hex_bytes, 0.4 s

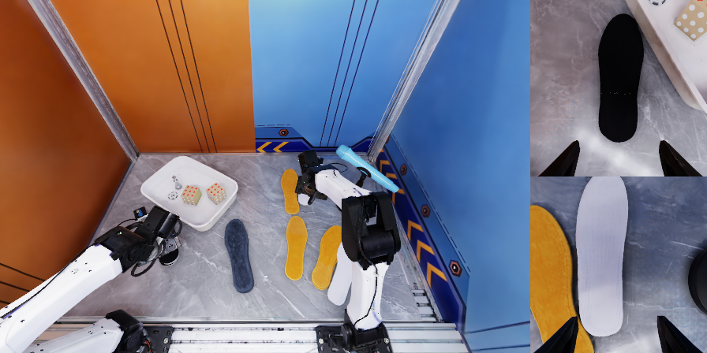R 182 719 540, 17 88 44, 95 -3 -31, 69. L -329 670 297, -26 86 44, 86 0 51, 76. Camera 788, 0 76 65, 100 1 0

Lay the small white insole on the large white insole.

7FC8007FD8088008003DB8008008008008008002B3
